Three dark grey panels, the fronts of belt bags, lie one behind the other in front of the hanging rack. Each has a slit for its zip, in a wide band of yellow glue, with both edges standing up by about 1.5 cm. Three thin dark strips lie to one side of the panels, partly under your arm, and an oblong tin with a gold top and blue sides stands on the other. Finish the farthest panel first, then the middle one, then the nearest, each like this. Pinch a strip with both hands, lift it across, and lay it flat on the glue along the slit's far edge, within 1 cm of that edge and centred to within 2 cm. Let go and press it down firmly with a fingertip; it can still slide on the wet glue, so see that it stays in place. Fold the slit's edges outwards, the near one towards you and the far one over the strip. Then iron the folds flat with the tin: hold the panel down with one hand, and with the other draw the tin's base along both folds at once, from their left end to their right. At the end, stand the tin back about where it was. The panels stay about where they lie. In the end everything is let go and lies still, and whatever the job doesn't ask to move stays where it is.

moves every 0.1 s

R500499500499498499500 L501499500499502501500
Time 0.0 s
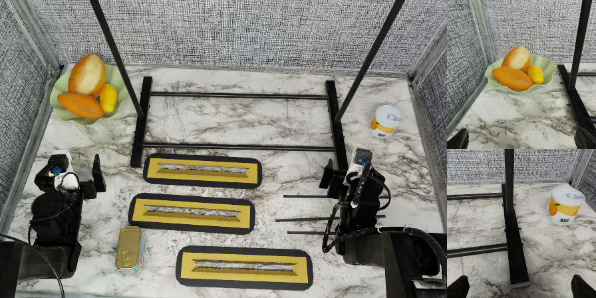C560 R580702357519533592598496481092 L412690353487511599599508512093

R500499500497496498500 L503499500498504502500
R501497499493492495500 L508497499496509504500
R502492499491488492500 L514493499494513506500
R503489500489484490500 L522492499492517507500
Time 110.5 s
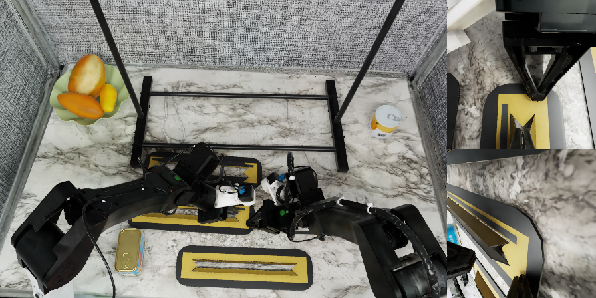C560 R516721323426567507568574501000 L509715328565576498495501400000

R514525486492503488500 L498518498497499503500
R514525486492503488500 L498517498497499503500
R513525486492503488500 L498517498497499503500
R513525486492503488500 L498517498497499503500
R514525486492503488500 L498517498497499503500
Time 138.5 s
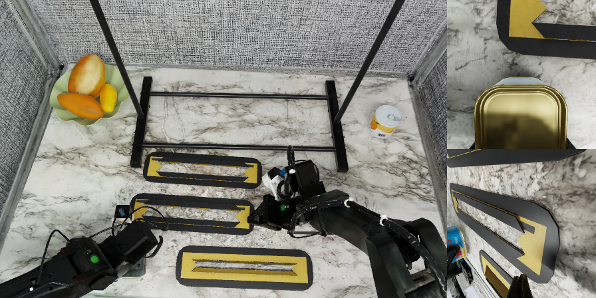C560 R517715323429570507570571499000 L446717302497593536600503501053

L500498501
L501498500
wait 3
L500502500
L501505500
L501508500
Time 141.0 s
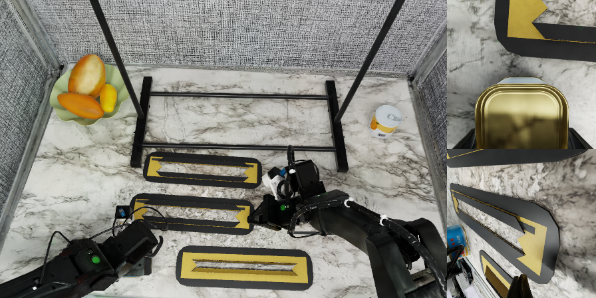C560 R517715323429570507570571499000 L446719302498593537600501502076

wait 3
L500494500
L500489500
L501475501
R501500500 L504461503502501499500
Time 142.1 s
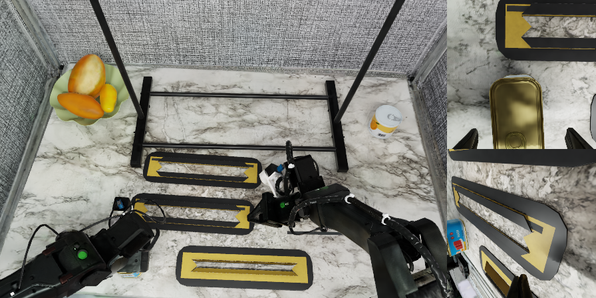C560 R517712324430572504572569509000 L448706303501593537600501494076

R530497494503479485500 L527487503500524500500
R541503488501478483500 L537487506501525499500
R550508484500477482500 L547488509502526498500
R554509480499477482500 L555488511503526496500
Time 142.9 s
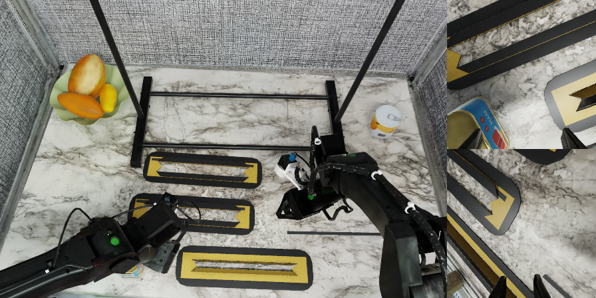C560 R538708325448585494575549544023 L467705305512594531590503456066

R549506484497483487500 L555490511503518494484
R549505482496482487500 L555490511503518494484
R550505482496482488500 L557492510503519494484
R551504481496481488500 L559492509503519494484
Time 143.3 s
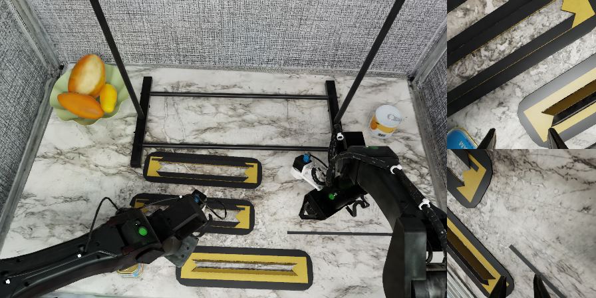C560 R552707325458590492573539556023 L480705308518594528582502442040

R551505480495481488500 L560492509503519494484
R551504480495481488500 L561493509503519494487
R551504480495481488500 L561493509503519494493
R551504480495480488500 L560495508503519495500
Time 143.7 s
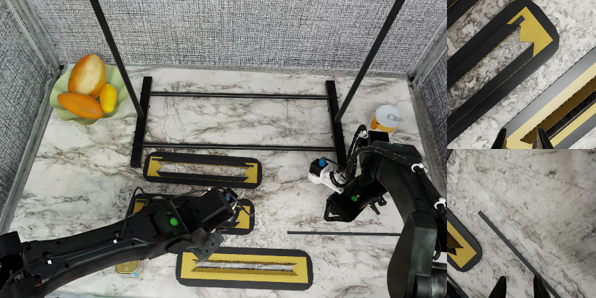C560 R565707324468594491568529567023 L493706311523594525573500431025

R551504480494480489500 L559495507503519495500
R550504480494480489500 L559496506503520495500
R550504480494480489500 L559497505502520495500
R547504480494481490500 L556498505502520495500
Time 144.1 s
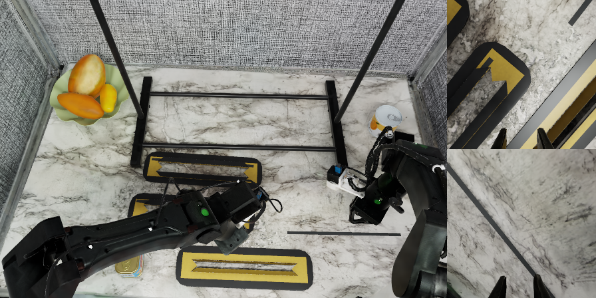C560 R582707324482598491558518579023 L509707315529593521559500419025

R547504481494480489500 L555500504502520496500
R547505482495480489500 L554501502501521496500
R541505484495482490500 L548501500501520497500
R542506486496481490500 L546503499501521497500
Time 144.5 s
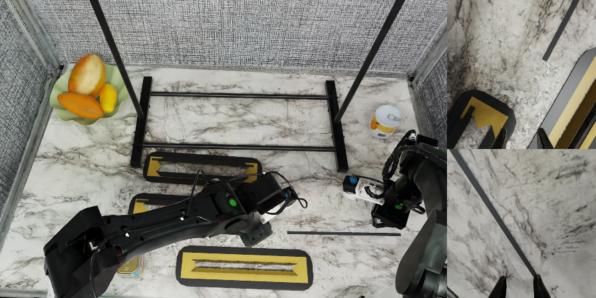C560 R594708322493599491547511588023 L523708318534593517544500410025

R539507487496480490500 L542505498500521498500
R534506487496482491500 L538504498500519498500
R529507486495483491500 L533506496500519498500
R524508485495484491500 L528506494500519498500
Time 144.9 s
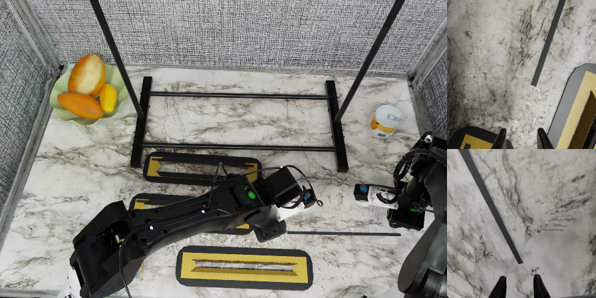C560 R603708323503600494534504594023 L532710319536593512531500405025

R521508485495485492500 L526506494500518498500
R518506486496488493500 L524505494500516498500
R516504487497489493500 L520505494500515498500
R514504487497490493500 L518505494500514498500
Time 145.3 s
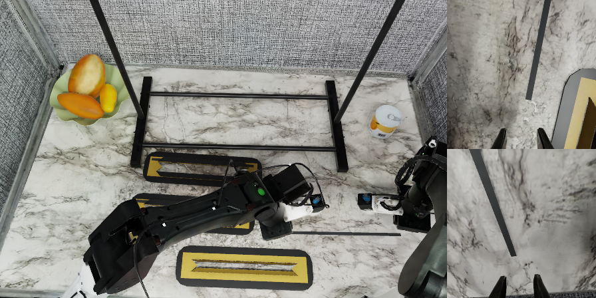C560 R608710322510599497522501598023 L537712320537593507518500402025

R512504487496490493500 L517505495500514498500
R512505488496490493500 L517506495500514497500
R510504488496493494500 L515505495499512497500
R509504487496494495500 L514504494499511498500
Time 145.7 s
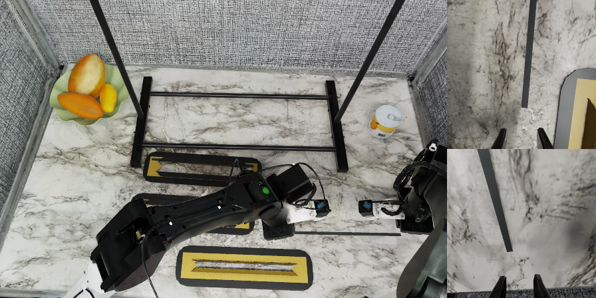C560 R610711322515599501512498599023 L539714319538593503508500400025

R508504487496494495500 L514503495499510497500
R507504487495496496500 L513502496500508497500
R505503487494498497500 L510502496499506497500
R504503487494499498500 L510502497499505498500
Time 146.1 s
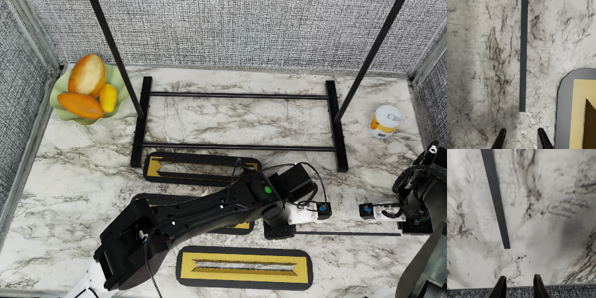C560 R611711322519598503506496600023 L540714318538592500502500400025

R503503486494500499500 L510502497499504498500
R503503486494501499500 L510502498499503498500
R502502487495501499500 L509501498499503497500
R500502490495501500500 L507501498500502498500
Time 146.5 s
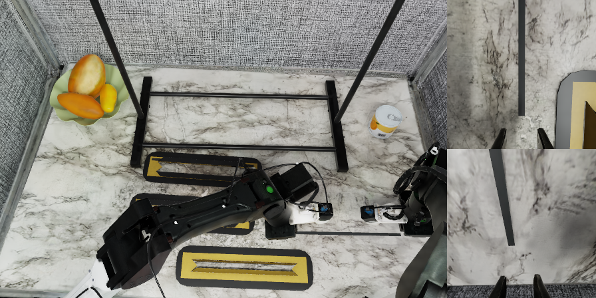C560 R613711321520598501507497600023 L541715318538592499500499400025

R499502492496500501500 L506500498
R498501495 L505499499
R499501498 L504499500
L503499501
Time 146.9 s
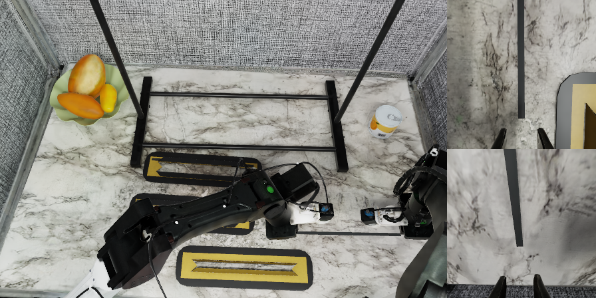C560 R612712319520598498507501600023 L542715318539592499499499400025

L502499500
hold
hold
hold
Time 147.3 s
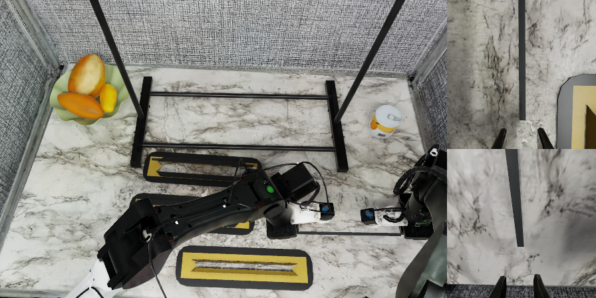C560 R612712319520598498507501600023 L542715318540592499499499400025

hold
R500503501 L500502500
R500505501 L500505500
R499512501 L500511499
R499517501501501500500 L500516498
R498517501 L498517497
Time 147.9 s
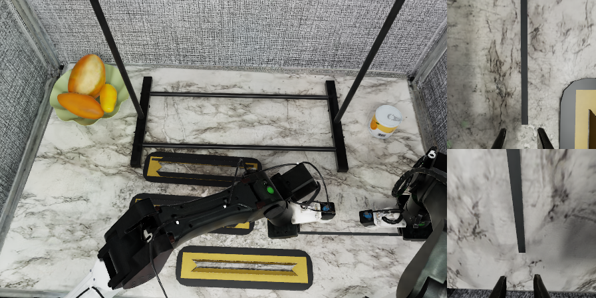C560 R612715318519598497507502600023 L543715319541591500499500400025

R499515502 L496520496
R500512504 L496519496
R501512504 L497519497
R500511503 L497516497
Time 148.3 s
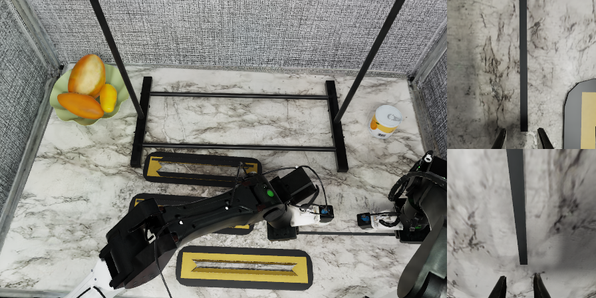C560 R612718318520598497506502600023 L544719319541591500499500400025

R500510503 L496516497
R500510503 L495516496
R500509503 L495515496
R500508502 L495514497
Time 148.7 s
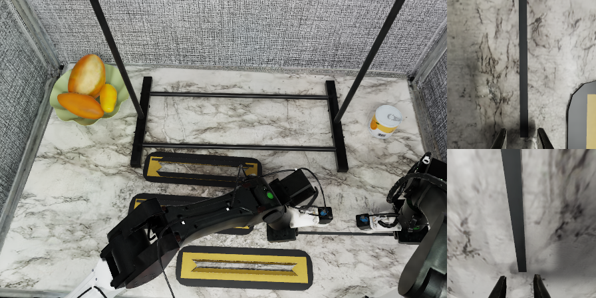C560 R612720318520598497506502600023 L544721319542591500499500400025

R499507502 L496513497
R499506502 L495511497
R499505502 L495511497
R499505501 L494510496499499502500
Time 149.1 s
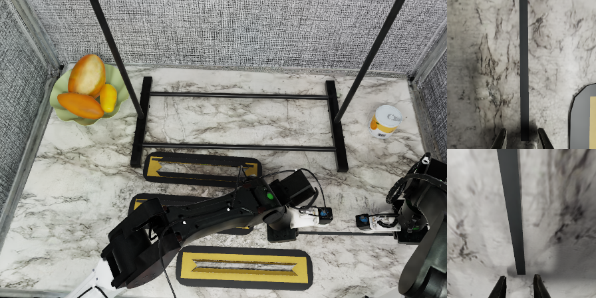C560 R612720318520598498506501600023 L544722319542591500499500400025

R499504501 L494509496499499502500
R499504501 L494509496498499503500
R499503501 L495506497
R500502501 L496505497
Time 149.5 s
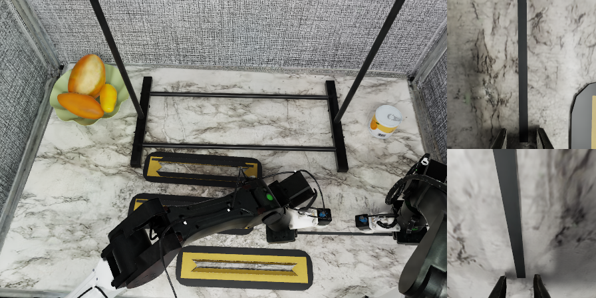C560 R612721318520598498507501600023 L543723318541591500499500400025

L496505498
L496505498
L496504498
L496504498
R499502500 L496504498
R499503500 L496504498
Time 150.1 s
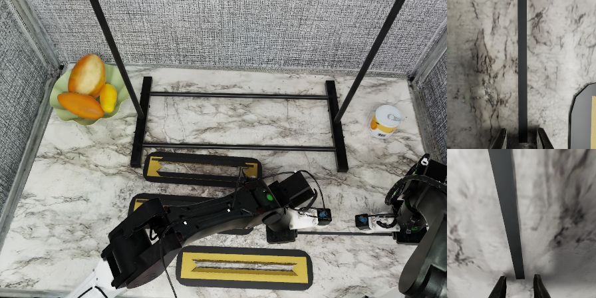C560 R612721319520598498508500600023 L543723318541591500499500400025

R500503500 L496504498
L496504498
L496504498
L496504498
L496504498
L496504498
L497504498
L497504499
R500500500500500500495 L497503499500500501495
R500500500500500500495 L497503499500500501495
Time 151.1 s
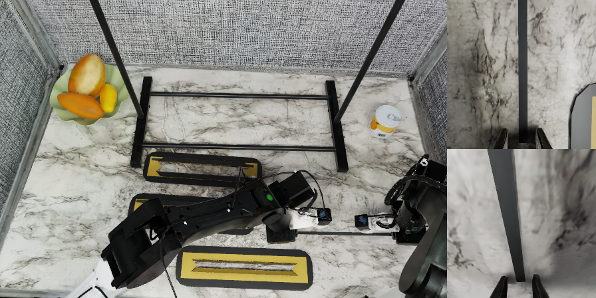C560 R612722318520598498508500600020 L544723318542591500499500400022

R500501500500500500495 L497504499500500501495
R500500500500500500495 L497503498499500501495
R500500500500500500495 L497503498499500501495
R499500499499500500495 L496503498499500502495
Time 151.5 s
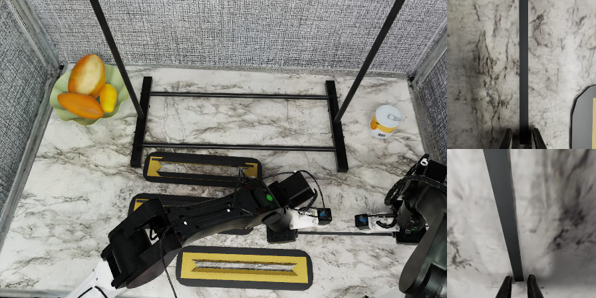C560 R612722319520598498508500600013 L544723319542591500499500400015

R499500499499500500495 L496503498499500502495
R499500498499500500495 L496503498499500502495
R499500499499500500495 L496504498499500502495
R499500498499500500495 L496503498499500502495
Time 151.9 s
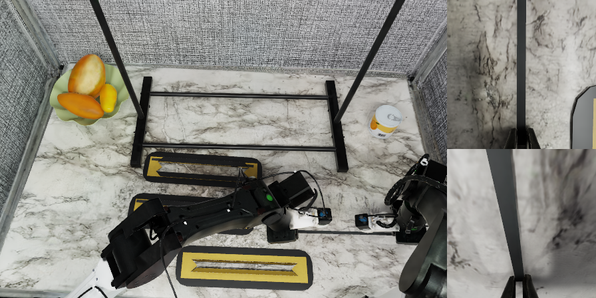C560 R612722319521598499508500600007 L544723319542591500500500400007

R499500498499500500495 L496503498499500502495
R499501498499500500495 L496503497499500502495
R499500498499500500495 L496503497499500502495
R499500499499500500508 L496503498499500502495
L496503498499500502508
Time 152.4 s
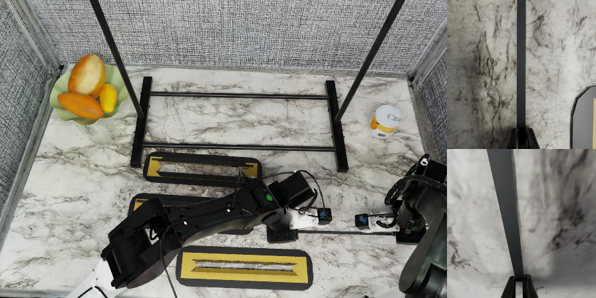C560 R612722319521598499508500600007 L544723319542591500499500400006

L496503497
L496503497
L496503498
L496503498
L496503498
L496503498
L496503498
R499497499 L496499498
R499493500 L497496498
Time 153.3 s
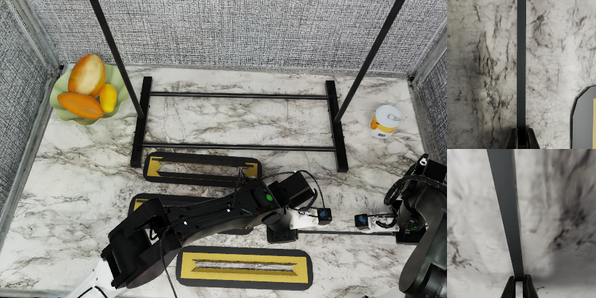C560 R612722319521598498508501600007 L544723319542591500499500400006

R495482499 L493484498499500501500
R490470500501499500500 L489472498
R479464499 L477466497
R470462498504499498500 L469459498503500498500
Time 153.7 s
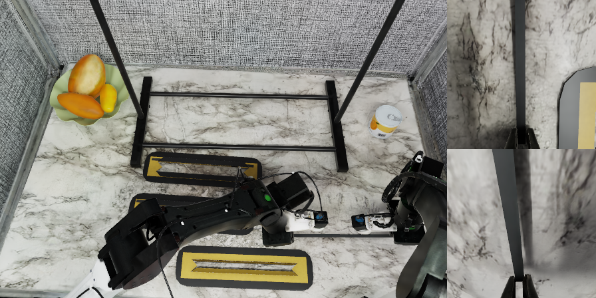C560 R609718317520598494507505600007 L540723316539592496499496400006

R470467498505500498500 L470455498504500496500
R470476498506501498500 L470455502505501494500
R469483498506502498500 L469460503505501493500
R467486497506502497500 L467464503505502493500
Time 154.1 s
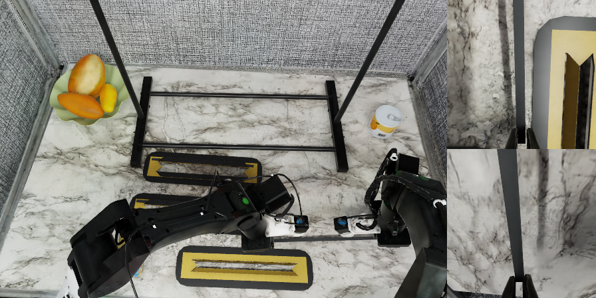C560 R594711313519598494503506600007 L526718310536593495500494400006

R466487498506502497500 L466466504506502493500
R466488498506503497500 L466467505506502492500
R467490497506503497500 L467469504506502492500
R466493496506504497500 L466471504506502492500
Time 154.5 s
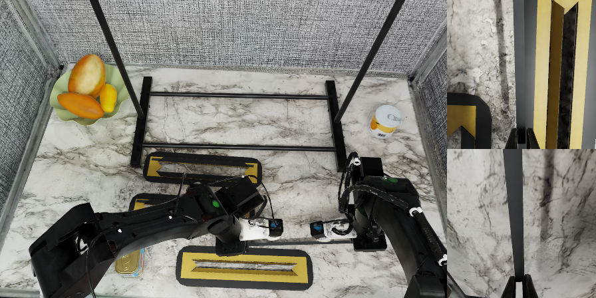C560 R580709310519598494501506600007 L512715307535593494500494400006

R466494496506504497500 L466473503507502492500
R467495496506505497500 L467474503507502492500
R467497496506505497500 L467476504507503492500
R467499495506505497500 L467478504506503492500
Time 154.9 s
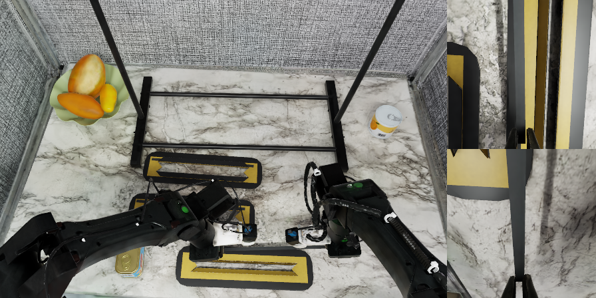C560 R566708306520598495499505600007 L498715304536593494500494400006

R467500494506505497500 L467480503506503492500
R481499497505506498500 L481480505506503492500
R485502498504506498500 L485483505506503492500
R487504499503505498500 L488485506506503493500
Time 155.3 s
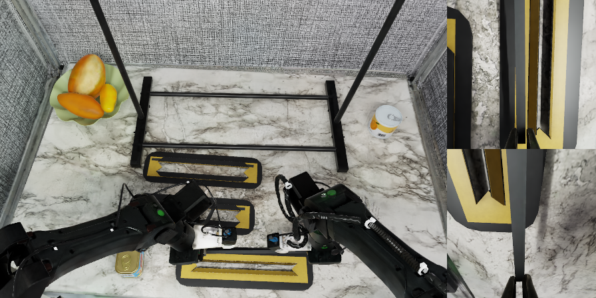C560 R557709304521598497501503600007 L489715303537593494499494400006

R484506499503504498500 L484488504506503493500
R486505501504503499500 L486487505506503494500
R489503503505503499500 L490486507507502494500
R492502504505502499500 L493485509507502494500
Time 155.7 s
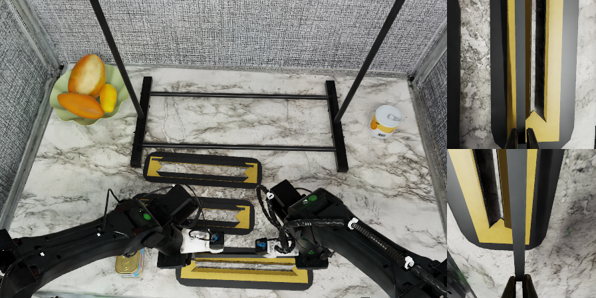C560 R551711301521598496501504600007 L483716301538592494499494400006

R497502505504502499500 L497485509507502494500
R498502506504502499500 L498486509506502494500
R498503506504502498500 L499487509506502494500
R496504505504501499500 L497488508506502495500
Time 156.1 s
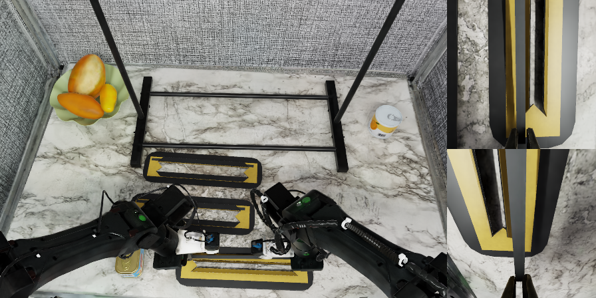C560 R549712301521598496502504600007 L481717301538592494498494400006

R496504505504501499500 L496488507506502495500
R497503506504501499500 L497487508506502495500
R500502506504501499500 L500486508506502495500
R502501507504501499500 L502485509506502495500
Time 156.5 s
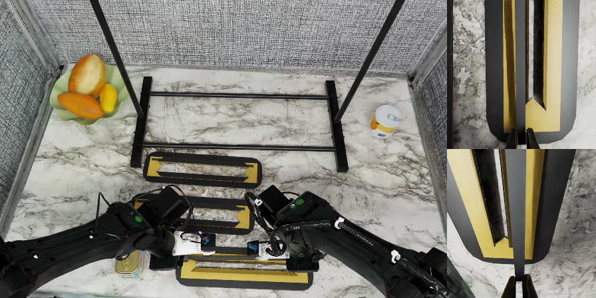C560 R548713300521598496502504600007 L479718300538592494498494400006

R503500507504501499500 L503485509506501495500
R503500507504501499500 L503485509506501495500
R503500507504501499500 L503485509506501495500
R503500506504501499500 L504486508506501495500
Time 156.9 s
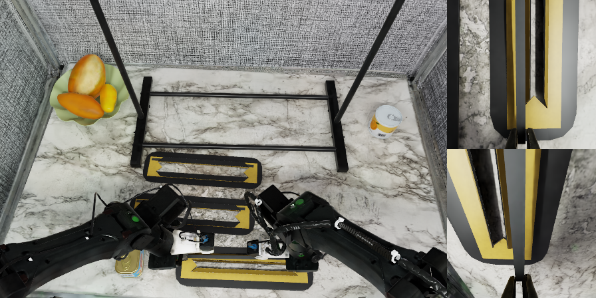C560 R547713301521598496503503600007 L479717301539592495498496400006

R503500505503500499500 L504490506504501496500
R502499504 L504494505503501498500
R501499503 L503497504
R501499502 L503498503
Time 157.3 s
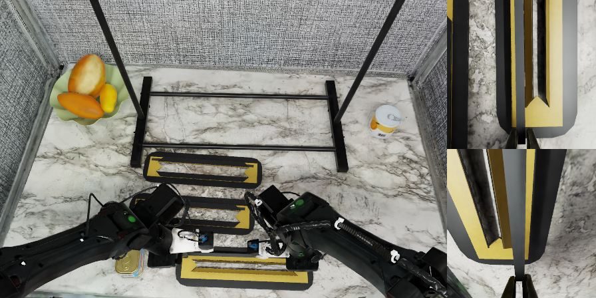C560 R548713301522598498503501600007 L479715302541591498497499400006

R501499502 L503498502
L502498502
L502498502
L502499502
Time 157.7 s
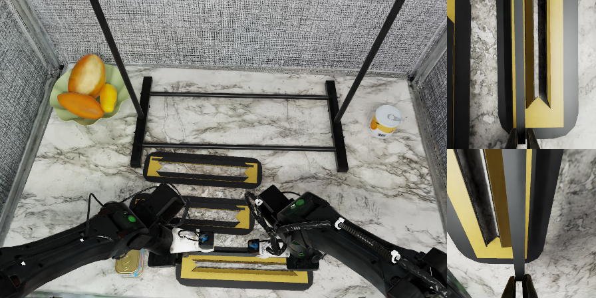C560 R548713302522597499503501600007 L480715302542591498497499400006

L501499501
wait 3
R499502499 L500503499
R499505498 L501506499
R500509497 L501510498
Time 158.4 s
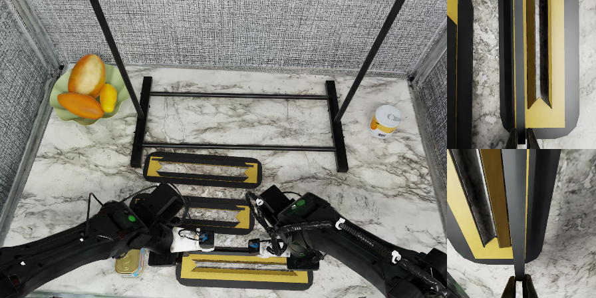C560 R548714302522598500503500600007 L480714303542591499497500400006

R500511497 L501513497
R500511497 L500516497
R499508497 L499516497
R499508498 L498516497
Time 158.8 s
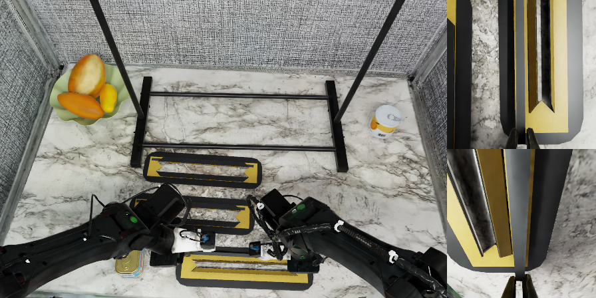C560 R549716302522598500503499600007 L480716303543591499496501400006

R498509498 L497517497
R498510497 L497518497
R498510497 L497517497
R498509497 L497516497
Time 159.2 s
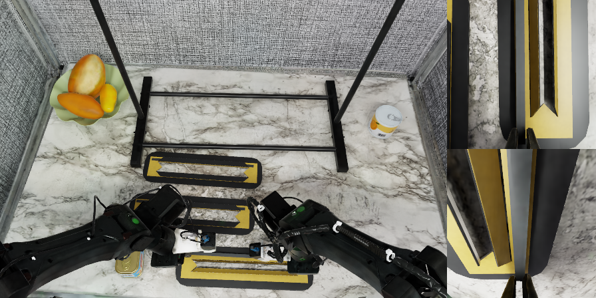C560 R549718302522598501503498600007 L481718303543590499496501400006

R497506497 L496514496
R497505497 L496512496
R497504497 L496511496
R497503497 L496510496
